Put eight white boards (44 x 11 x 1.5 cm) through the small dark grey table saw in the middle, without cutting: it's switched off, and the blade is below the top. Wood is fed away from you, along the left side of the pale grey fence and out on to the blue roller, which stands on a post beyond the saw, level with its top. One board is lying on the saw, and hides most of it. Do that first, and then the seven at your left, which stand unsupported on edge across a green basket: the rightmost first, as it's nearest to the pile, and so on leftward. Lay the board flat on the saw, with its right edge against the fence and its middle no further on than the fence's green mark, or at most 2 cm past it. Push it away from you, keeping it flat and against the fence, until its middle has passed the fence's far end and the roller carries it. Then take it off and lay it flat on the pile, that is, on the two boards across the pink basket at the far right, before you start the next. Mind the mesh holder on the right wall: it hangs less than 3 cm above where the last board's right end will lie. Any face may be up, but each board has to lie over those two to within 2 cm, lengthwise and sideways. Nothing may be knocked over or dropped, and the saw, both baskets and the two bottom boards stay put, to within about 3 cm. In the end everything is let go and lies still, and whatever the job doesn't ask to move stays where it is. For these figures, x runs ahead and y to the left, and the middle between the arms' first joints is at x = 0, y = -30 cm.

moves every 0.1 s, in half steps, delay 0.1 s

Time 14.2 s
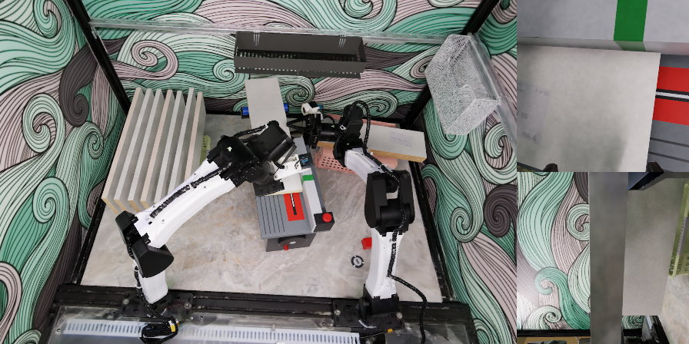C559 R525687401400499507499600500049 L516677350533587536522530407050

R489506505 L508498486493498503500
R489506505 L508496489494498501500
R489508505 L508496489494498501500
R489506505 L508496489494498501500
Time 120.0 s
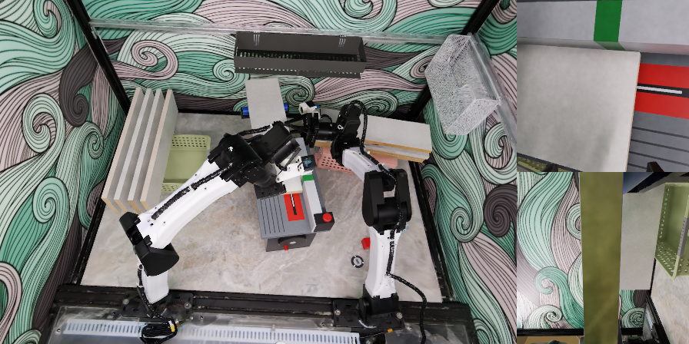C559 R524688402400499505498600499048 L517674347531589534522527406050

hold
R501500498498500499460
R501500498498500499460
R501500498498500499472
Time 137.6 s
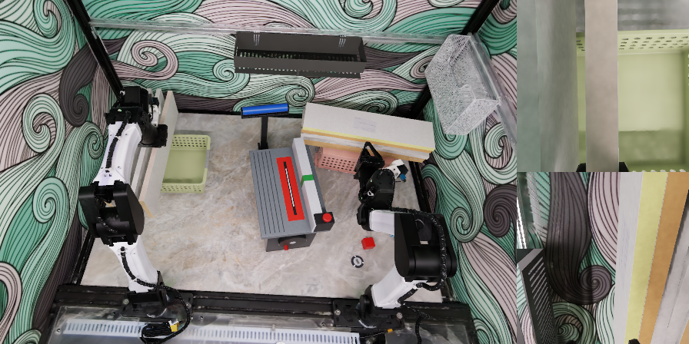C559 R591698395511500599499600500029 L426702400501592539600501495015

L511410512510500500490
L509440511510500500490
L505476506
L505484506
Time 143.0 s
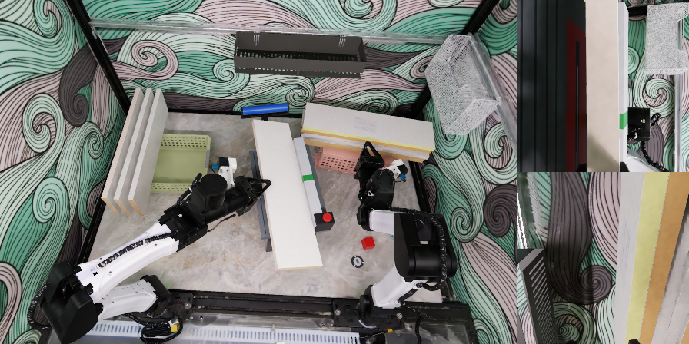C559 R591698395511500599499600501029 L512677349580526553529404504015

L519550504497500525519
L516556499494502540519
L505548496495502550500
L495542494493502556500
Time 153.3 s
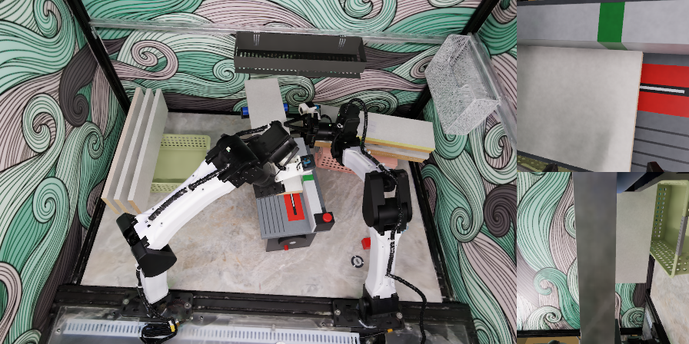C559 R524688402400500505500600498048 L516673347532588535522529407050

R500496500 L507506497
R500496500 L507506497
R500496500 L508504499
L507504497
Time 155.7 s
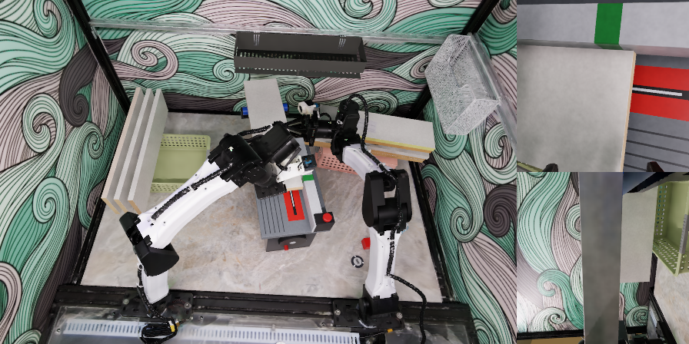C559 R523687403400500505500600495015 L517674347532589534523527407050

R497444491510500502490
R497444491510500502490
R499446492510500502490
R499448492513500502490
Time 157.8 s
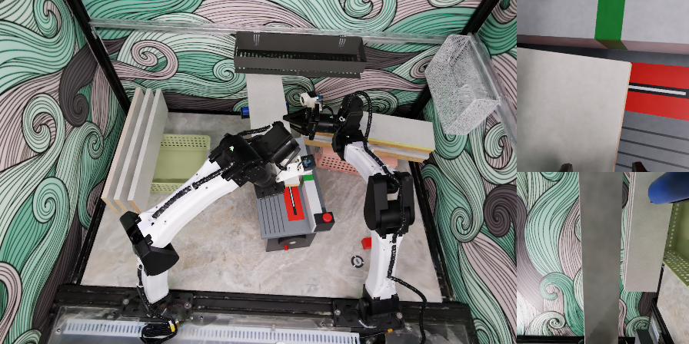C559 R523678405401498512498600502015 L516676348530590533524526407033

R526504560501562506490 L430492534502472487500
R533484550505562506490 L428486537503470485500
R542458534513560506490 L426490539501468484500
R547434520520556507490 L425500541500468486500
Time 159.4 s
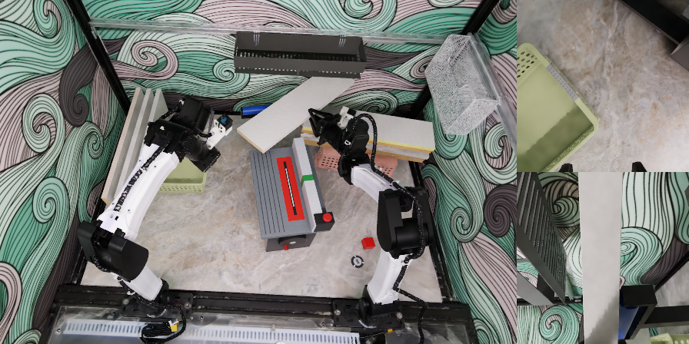C559 R546685418447504584500600495015 L470683373518589541574516434033

R582420491526538511490 L430504534502470490500
R590418487526540511490 L428510537500470490500
R593418482529540511490 L426516539498470489500
R591418478529538511490 L431522540497470491500
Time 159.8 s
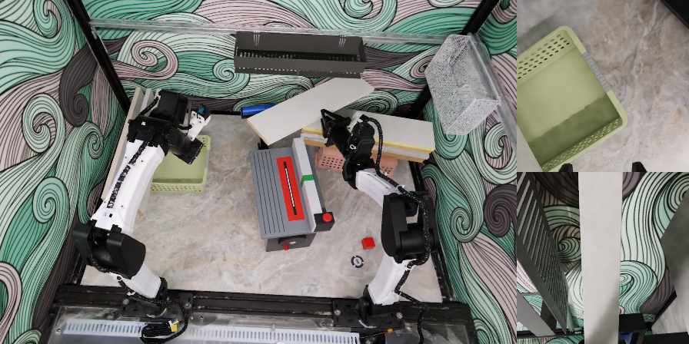C559 R557685418463505593499600494015 L458683379514588545584514447033

R593422472532538510490 L430520541497470491500
R596426464532538510490 L430516544500470490500
R591428461532536510490 L433510544500470490500
R590430458533534508490 L432504545502470490500
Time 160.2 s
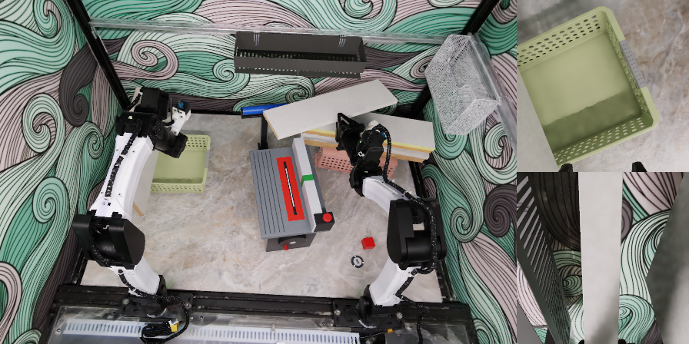C559 R571687415481505598498600494015 L445688385509590543591509461033

R590432455534534507490 L433502544504472491500
R585434452535532505490 L434504542503472492500
R584442453535536505490 L431506542501472491500
R583446455535538502490 L429508546501470491500
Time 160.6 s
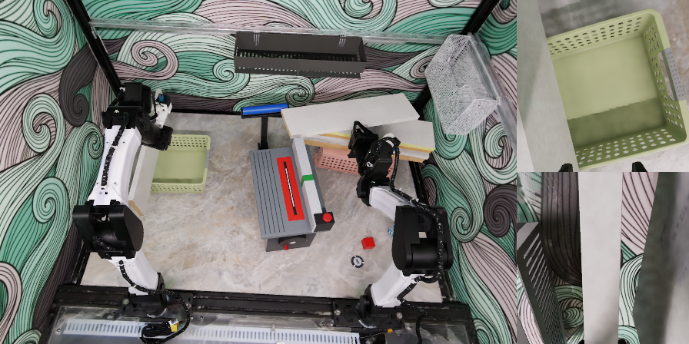C559 R584690409498505600497600495015 L434690392506590543596506474033

R569444460535534502490 L438508537500474493500
R559460468530534502490 L437510534500472493500
R548470473529536501490 L439510535500474493500
R537468479527530499490 L447508527500476493500
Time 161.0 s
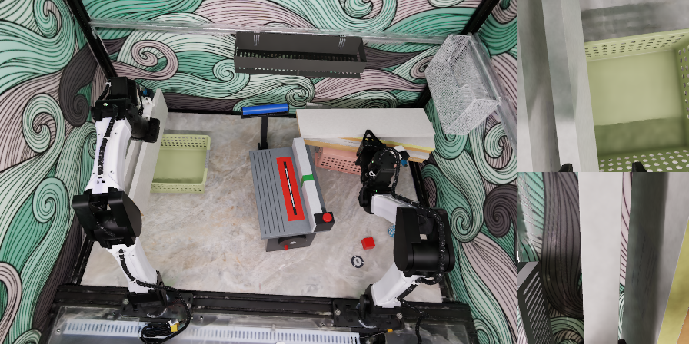C559 R594694405515505599497600496015 L423692399502590544599504487033

R528486488523528499490 L468506514499484494500
R514502498517524500490 L490502500498492496500
R504514501513520499490 L498496499
R503512500513516499490
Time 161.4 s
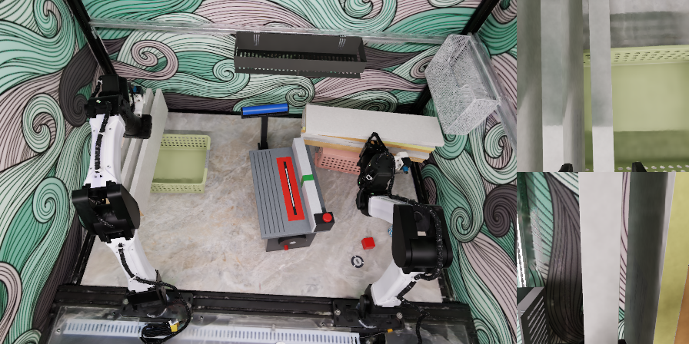C559 R598696404528503596498600498015 L417693402500590544600502495033

R506500499514514498490
R506488499517512500490
R504486501517510500490
R503492502516510499490
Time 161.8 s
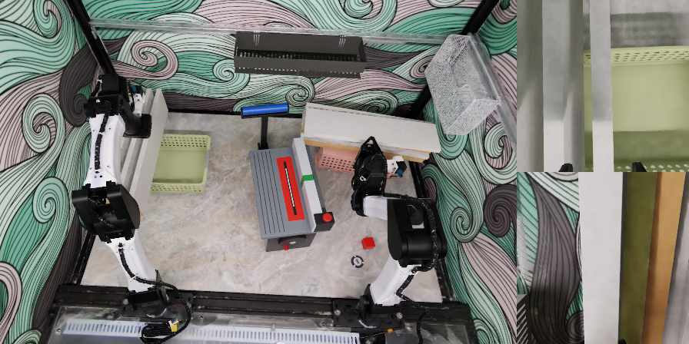C559 R598701404533504594499600496015 L417692402500590544600502495033

R502496504513508499490
R501500506511508498490
R501504506508508499490
R503502507507508500533
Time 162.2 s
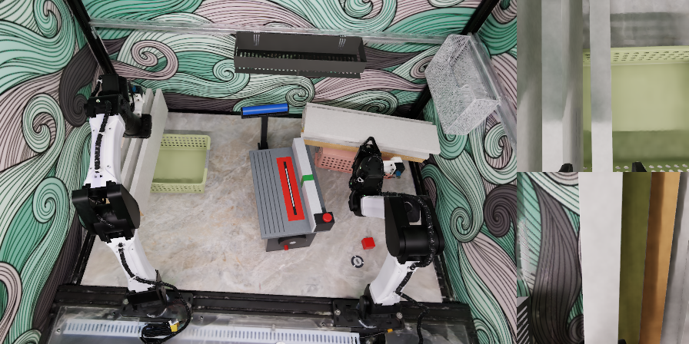C559 R598702404536502593499600498015 L417693401501590543600501496033

R502502504506506499533
R503504502506504499526
R501528498
R500530500
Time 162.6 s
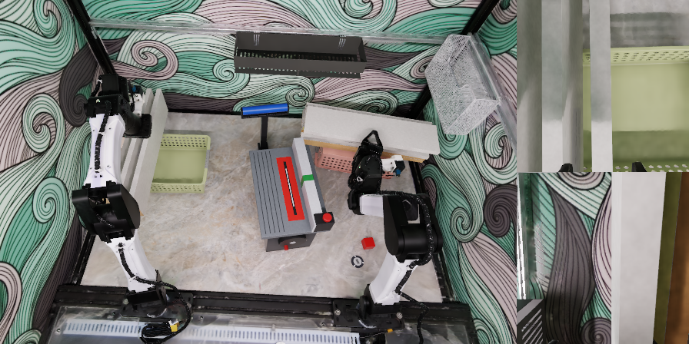C559 R598698405538497593499600504048 L417692401501590543600501496033

R500530500
R500526500
R500526497493500500500
R500526497491500499500
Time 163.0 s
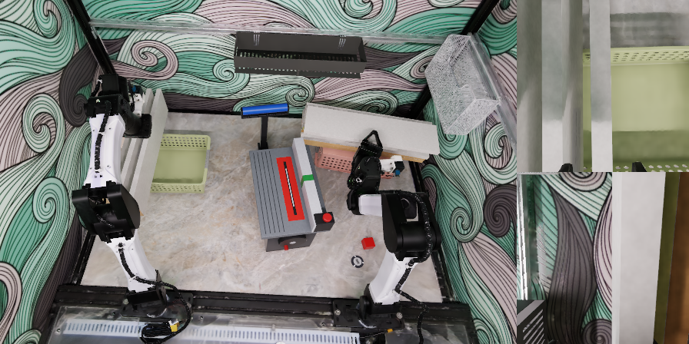C559 R598698405538495592499600505048 L417692402501590543600501496033

R500526497490500500500
R500526497490500500500
R500524497490500500500
R498524499490500500500
R498524499491500499500
R498522499493500500500
R498520499493500500500
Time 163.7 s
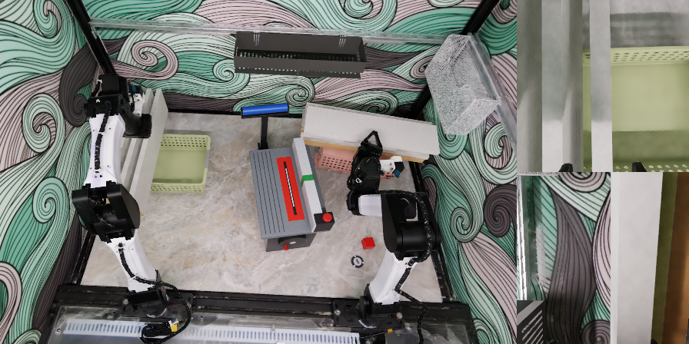C559 R598699405539496592500600505048 L417692402501590543600501496033

R499516502493500500500
R499510502
R500504500
hold
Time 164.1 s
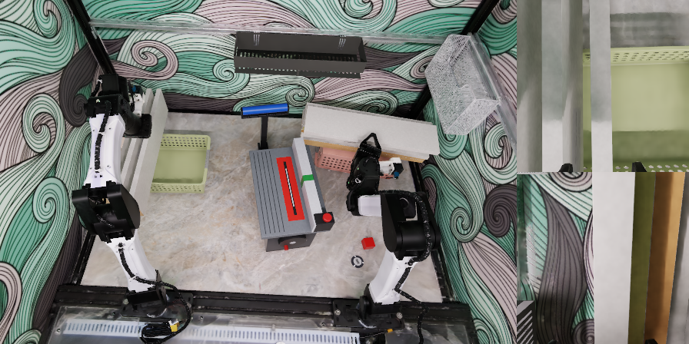C559 R598702405539499592500600501048 L417692402501590543600501496033

hold
R500496500
R500496500
R502496501
R500496500
R500496500
R500496500
R500496500
R500500486502496501500
R499504470500490500500
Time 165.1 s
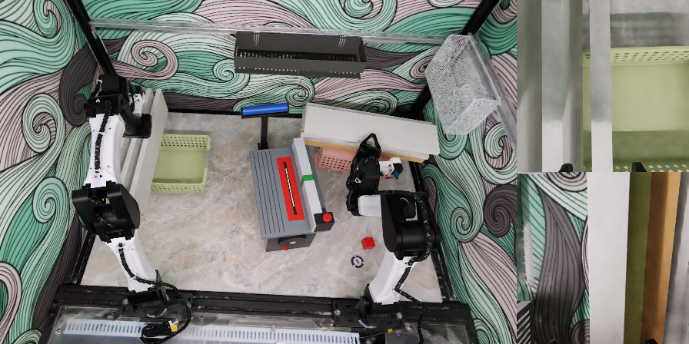C559 R598702405539499592500600501048 L417692402501590543600501496033

R499506456500492500500
R495488451507492500500
R498474467510496500461
R500472483510496500461
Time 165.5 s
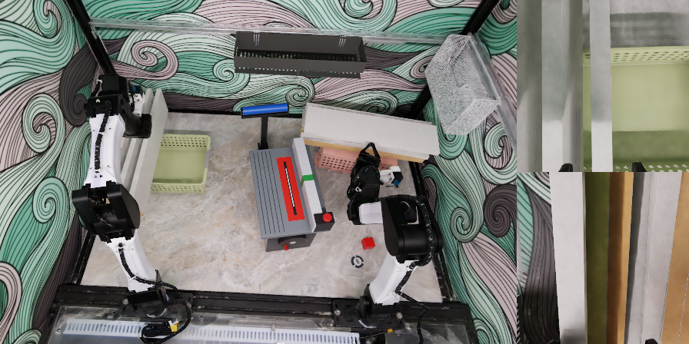C559 R598707398537504593500600496039 L417692402501590543600501496033

R500466497512496501480
R500466497512496501500
R500468497510496500500
R500470497510496500500
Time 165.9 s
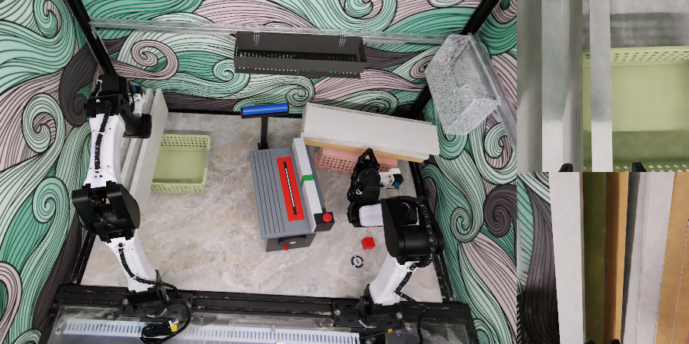C559 R597707397536503593500600497009 L417692402501590543600501496033

R504478505509498501500 L500510500
R505494513 L499520502
R506502523 L499530502
R506504533 L500534500
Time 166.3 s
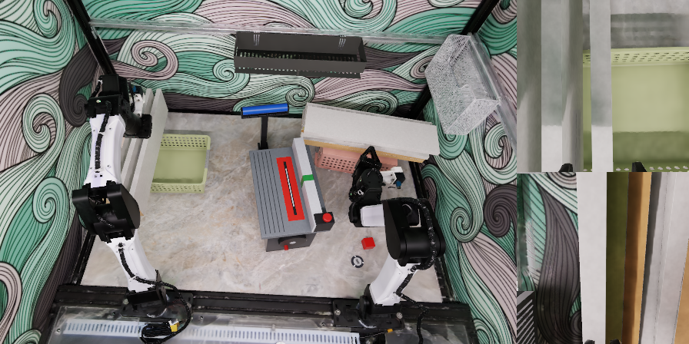C559 R598704397535499594500600501009 L417694402501590543600501496033

R506508541 L500528500
R506516541 L499520502
R505522538493500500500 L500514500
R506522541493500500500 L500510500506498499500
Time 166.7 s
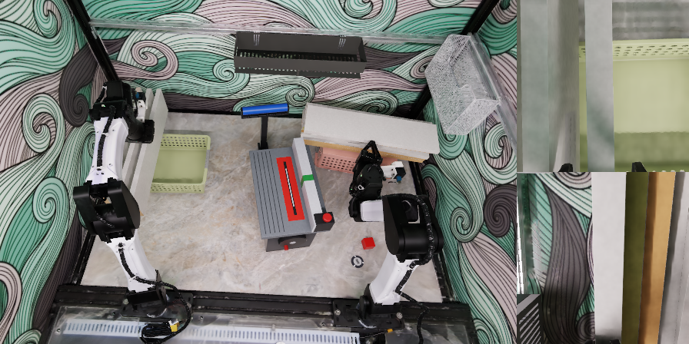C559 R598702401536496593500600504009 L417700402501591541600501496033

R506522541493498500500 L498506499507500500500
R506524541493498500500 L500500497507500500500
R505526535491498499500 L500496497507500500500
R502526528491500499500 L500490497507498500500
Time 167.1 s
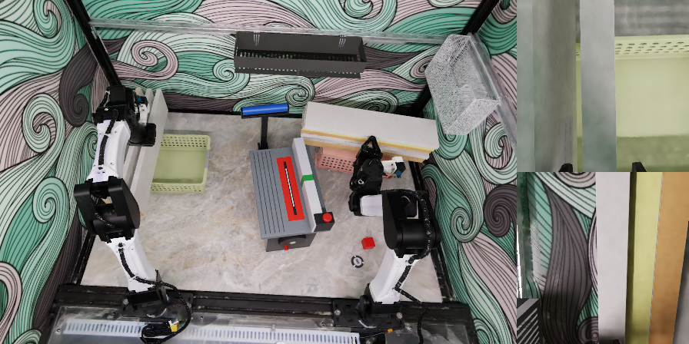C559 R599701406535495593500600505009 L417705402501591541600500496033

R499528512490500500500 L501488496507498500500
R498528499490500500500 L499486494506500502500
R487516476491488499500 L500484493506500502500
R478506458491480499500 L500482493506498502500
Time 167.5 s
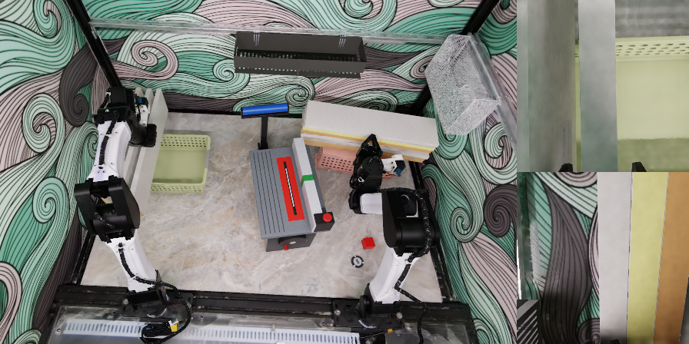C559 R599701406535496594500600504009 L417706403502591541600500496033

R478492455494478498500 L500482493506498502500
R477472467498478499521 L499482492
R478476480496478499521 L497484493
R478492482493480500512 L498488496
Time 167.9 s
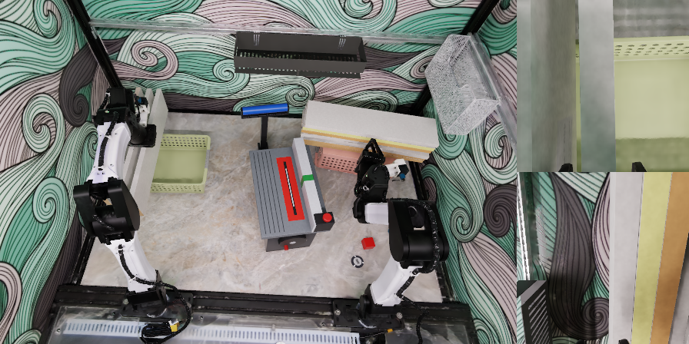C559 R597698399526496596499600504023 L417704402501590543600501496033

R482500487491482499500
R484508489490486500500 L498504499
R487510491490488500500 L498506499
R489508492491488499500 L498504499
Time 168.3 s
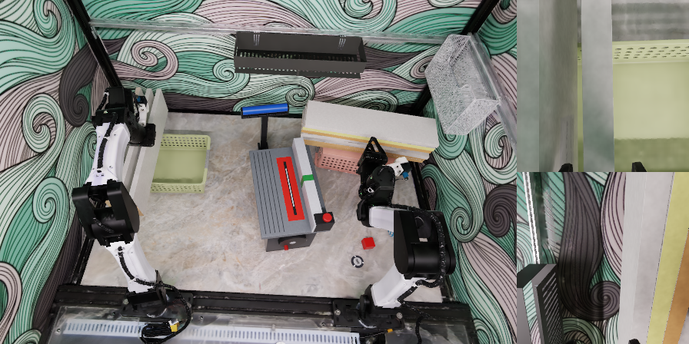C559 R594694397518496598499600505030 L418703402501590544600501496033

R490506490491490499500
R491504491491490499500
R490508493493492500500
R495512497493494500500
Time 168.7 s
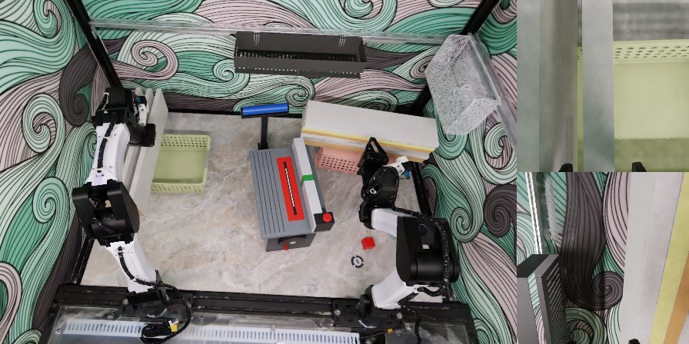C559 R593692395513496599499600504030 L417703402501590544600501496033

R497520500491496499500
R500520500491498499500
R500516500493500500500
R500516500493500500500
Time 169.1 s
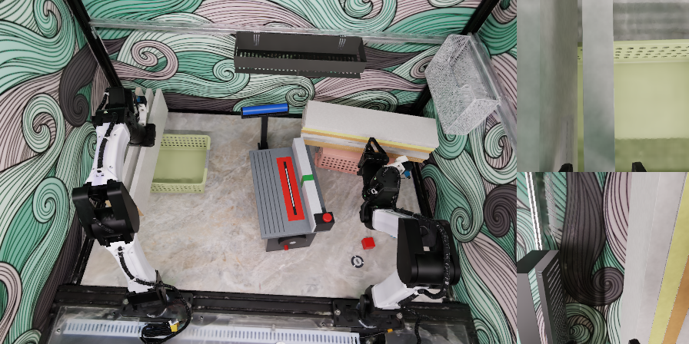C559 R592692395511497599499600503030 L417703402501590544600501496033

R500512500
R500508500
R500504500
hold
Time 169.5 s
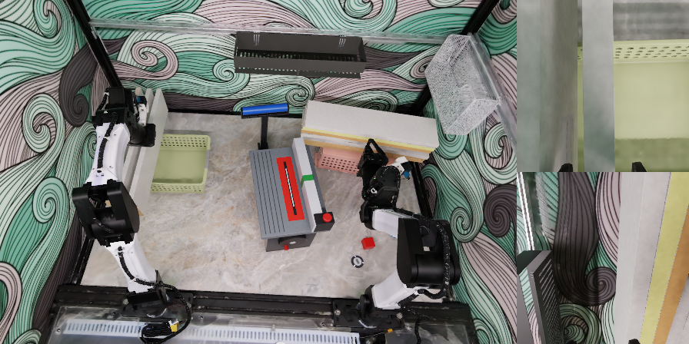C559 R592694395511500599499600500030 L417703402501590544600501496033

hold
hold
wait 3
L500502500498500499467
L500502500498500499467
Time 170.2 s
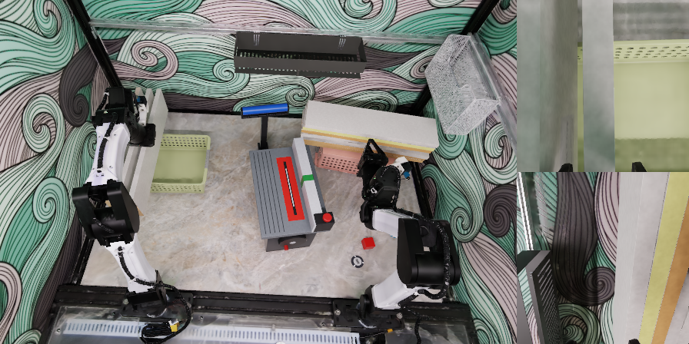C559 R592694395511500599499600500030 L417703402501590544600501496024

L500502500498502499486
L500502500498500499486
L500502500498500499486
L502476501
L503450500500500500490
L508422499
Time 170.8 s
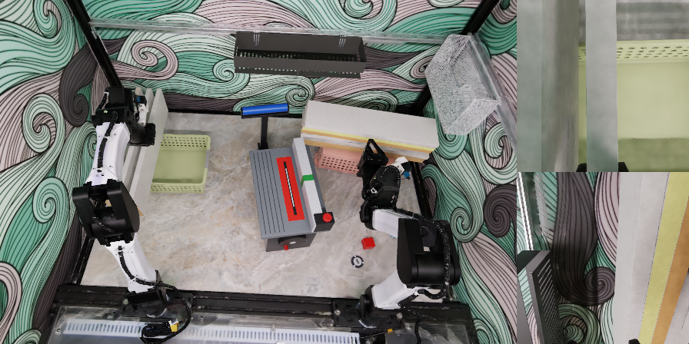C559 R592694395511500599499600500030 L417703402501590543600501496015

L512396496
L510404502512500501490
L506422509516500501490
L507450507514502500490
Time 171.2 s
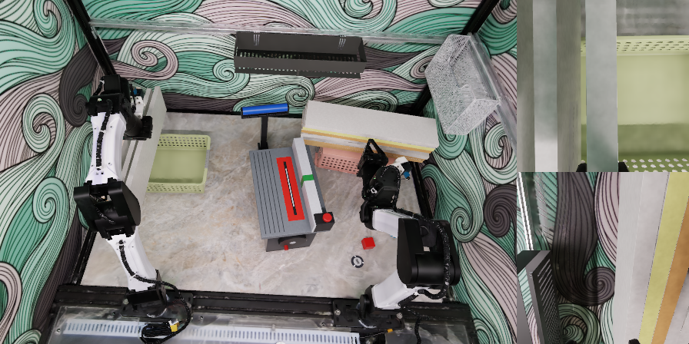C559 R592694395511500599499600500030 L417695400501592538600500497015

L506456509513502502490
L505452518518502503490
L503450524520502502490
L503454524520500502490
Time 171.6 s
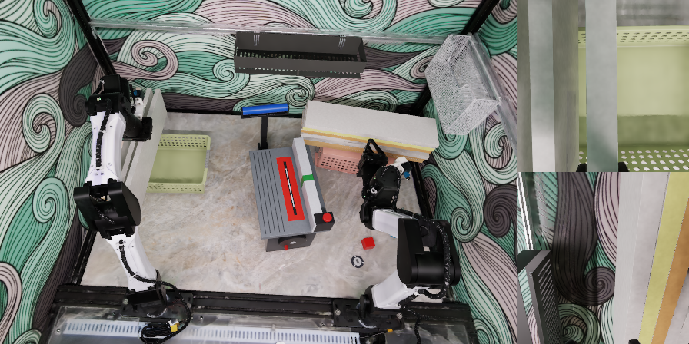C559 R592694395511500599499600500030 L418694399501593536600500497015

L502464518518500503490
L501474513513500502490
L501478506509500501490
L500480500507500500490
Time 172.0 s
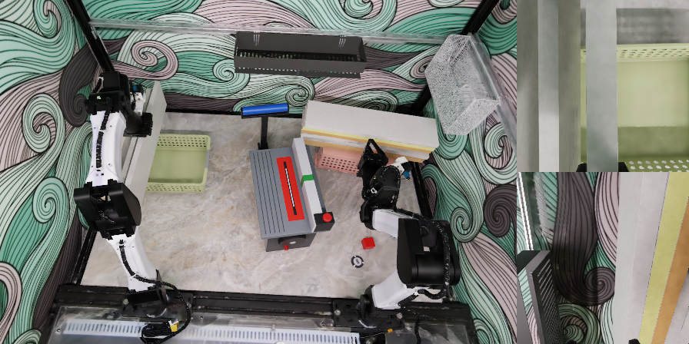C559 R592694395511500599499600500030 L418692402501591541600501497015

L501482498
L500484497
L501490498
hold
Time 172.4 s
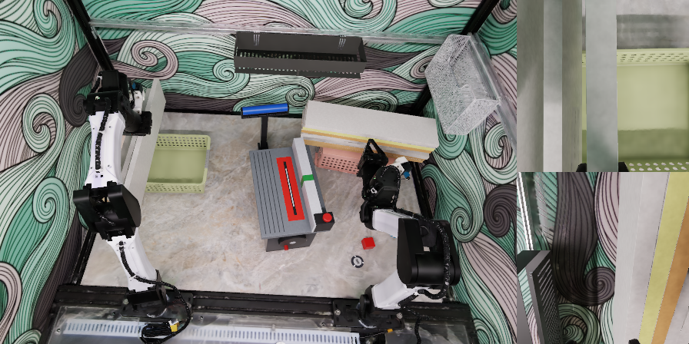C559 R592694395511500599499600500030 L418689402500590544600501497015

L500504500
L500508500
L500508500
L500508500
L500508500
L500508500
L500508500
L500508500
L500508500
L522498486498500486490
L544490472498498472490
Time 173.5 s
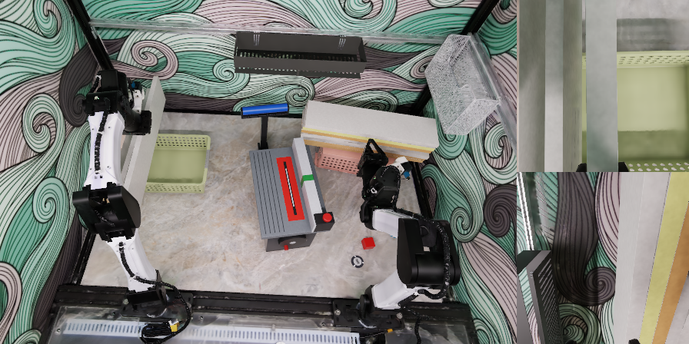C559 R592694395511500599499600500030 L418689401501590544600501497015

L563476456500498458490
L573460441502498452490
L562454450505498462490
L566452451503498461490
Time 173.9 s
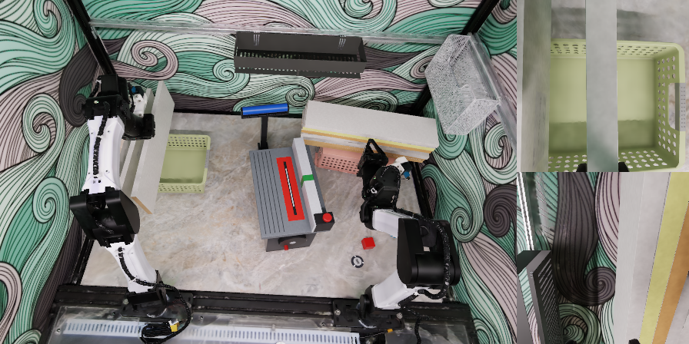C559 R592694395511500599499600500030 L425688396515589544599484498015

L570458449503498458490
L572470450498500457490
L579466446499500456490
L585458447500500454490
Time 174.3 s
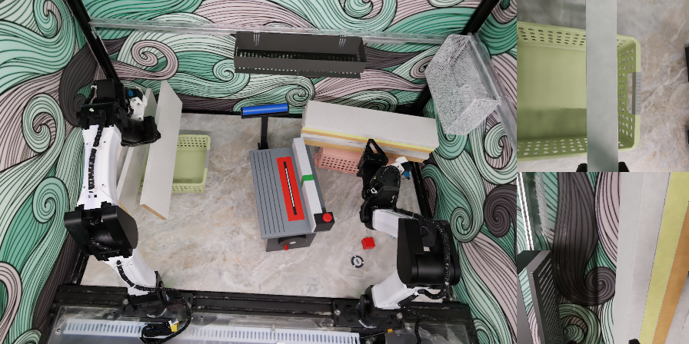C559 R592694395511500599499600500030 L433682389527585546595469501015

L585456447502500452490
L588452447504502452490
L589450450504502452490
L590450451503502451490
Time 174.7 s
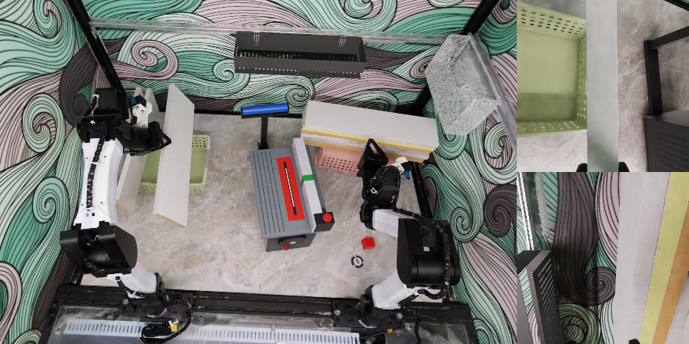C559 R592694395511500599499600500030 L443677380540578547588453503015

L593450450504502449490
L594450453504500449490
L594450453504500449490
L594446456507500449490
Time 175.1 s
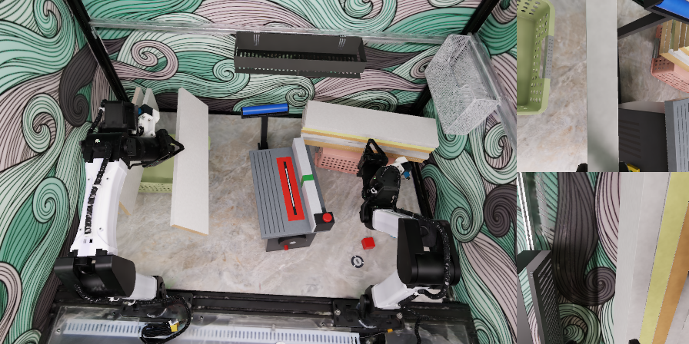C559 R592694395511500599499600500030 L454672371552569550578438504015

L593446460509500448490
L588446464508500450490
L591444468511500449490
L590440472513500450490
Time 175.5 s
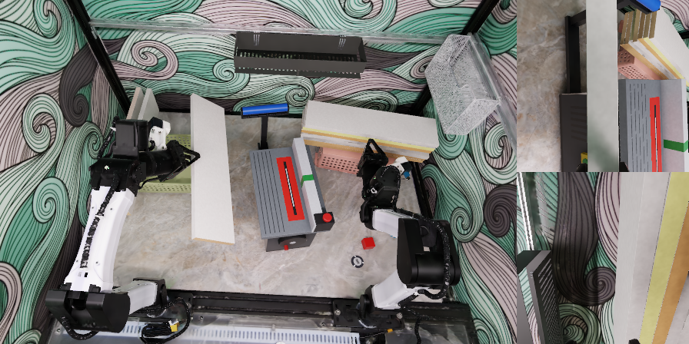C559 R592694395511500599499600500030 L467668363563557552565424505015

L585442476514500451490
L583440480516496453490
L581440486518492454490
L571442493518490457490
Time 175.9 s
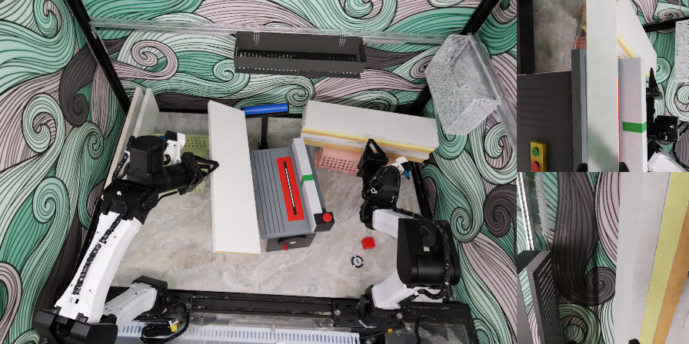C559 R592694395511500599499600500030 L480666354573544552549413504015

L572444499518490457490
L572444502521488456490
L560442508522488462490
L563446507522488462490
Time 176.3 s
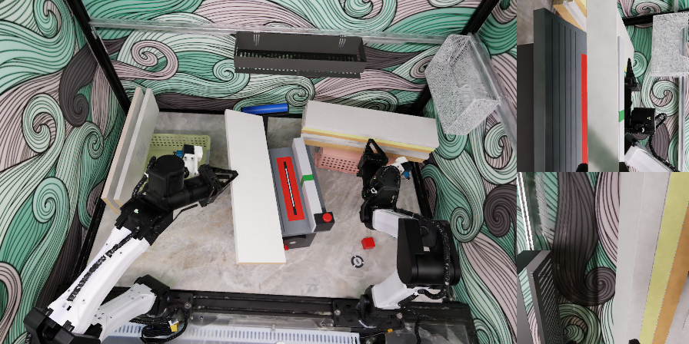C559 R592694395511500599499600500030 L493668348579534552537407505015

L565446511524488463490
L552444517523488467490
L556458522521492473490
L561470531519492477490
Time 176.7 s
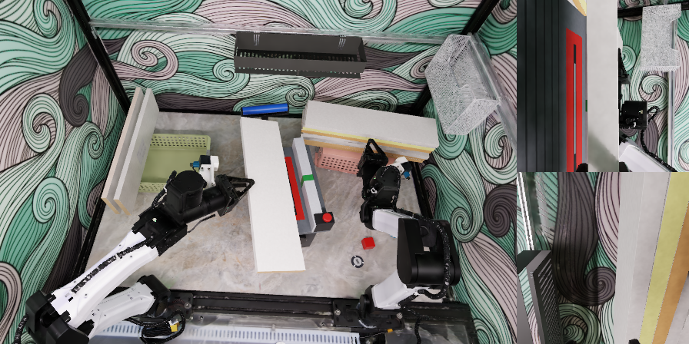C559 R592694395511500599499600500030 L502670345581527552529404504015

L548470533519490479490
L545480529518492481490
L543478525517492480490
L542490524516494484490
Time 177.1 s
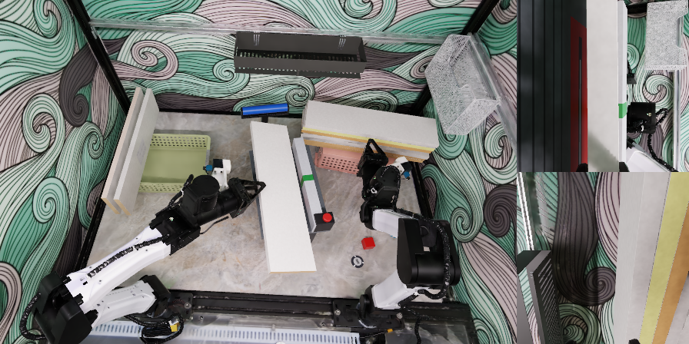C559 R592694395511500599499600500030 L509676346581527552529405504015

L537508524511494491490
L523516519505494506519
L516534511498496523519
L516546509494498540519
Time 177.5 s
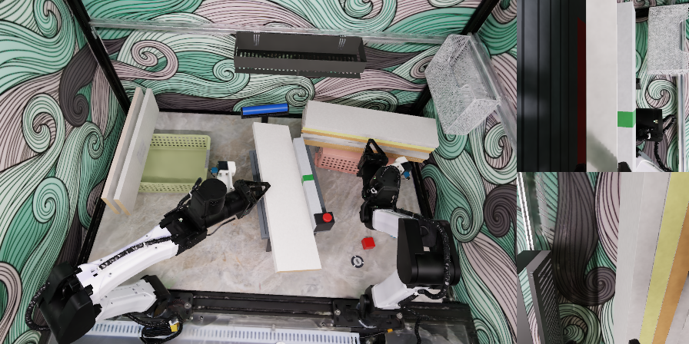C559 R592694395511500599499600500030 L512680348579527555530405504025

L509548509492498553500
L501542506493500559500
L491544503493500563500
L478548500490500566500
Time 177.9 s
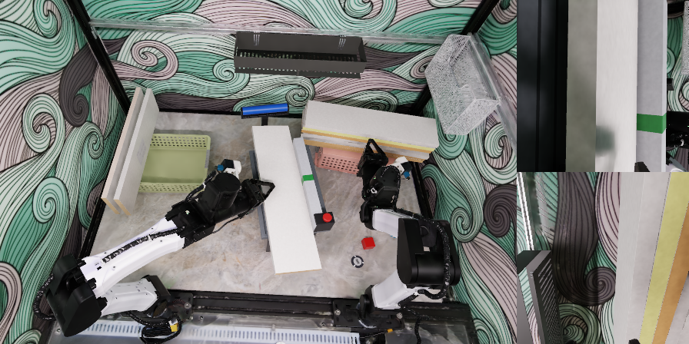C559 R592694395511500599499600500030 L513683348572544553548413507036

L469554495488500570500
L457558492487500574500
L449560489486500576500
L453534480490510574514
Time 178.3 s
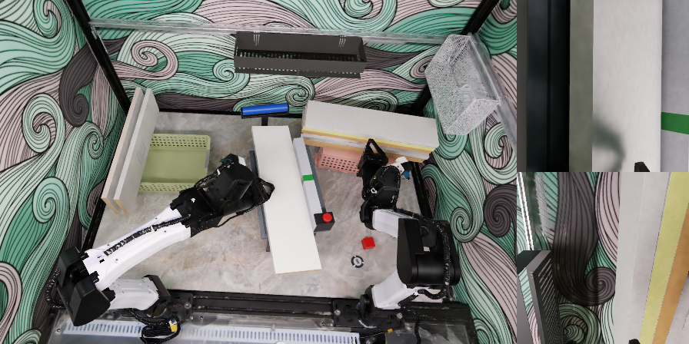C559 R592694395511500599499600500030 L512684347560563550568427510036

L460508470495520570514
L470496459503528563508
L469514449503532563500
L471538443502534567500
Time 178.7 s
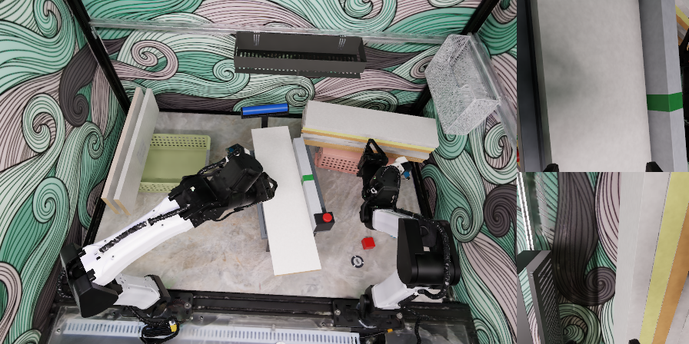C559 R592694395511500599499600500030 L512674343554569548579439499049

L476542444502536567500
L480542442506538565500
L482542441509540565500
L485546438511540564500
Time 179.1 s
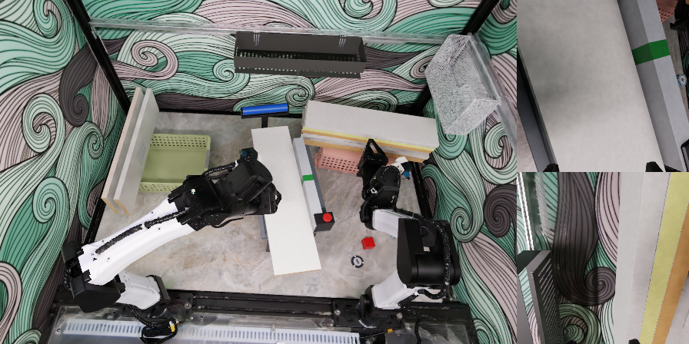C559 R592694395511500599499600500030 L513670333551575542586453480049

L488548440511540564500
L489552439514540564500
L489554439514540564500
L489556439517540563500
